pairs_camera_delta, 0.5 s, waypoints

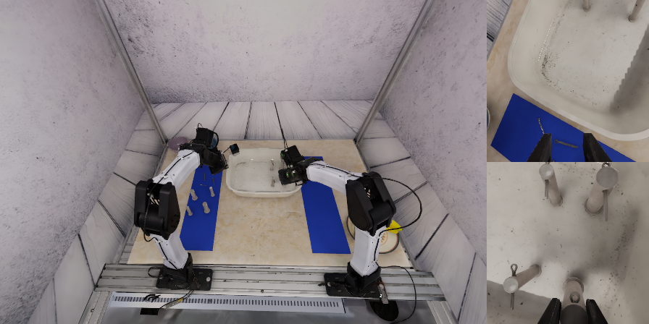R 201 74 963, -8 22 97, 97 -19 12, 19. L -83 10 916, 43 19 88, 39 84 -37, 25. Camera 862, -4 -65 -76

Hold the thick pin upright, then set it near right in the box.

R: position x=+1 y=+3 z=+1 rotation rx=-0.4 ry=+0.1 rz=-0.1 grip=-11 | L: position x=-1 y=-1 z=+0 rotation rx=+0.0 ry=-0.4 rz=-0.2 grip=-1
